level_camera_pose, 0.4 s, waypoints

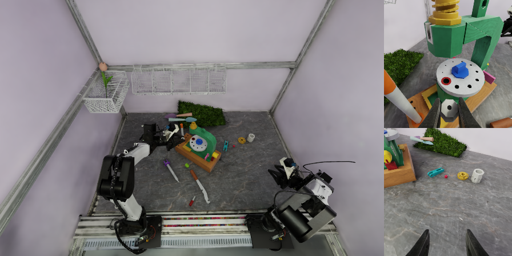R 415 758 341, -47 42 78, 86 0 52, 42. L -57 709 497, 92 26 28, 29 -3 -96, 20. Camera 888, 0 78 63, 100 0 0
R604689335453542578586500552042 L486677374592526528529497404020

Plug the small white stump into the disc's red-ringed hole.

R604690335453542578585500552043 L486675375592526528530498405017
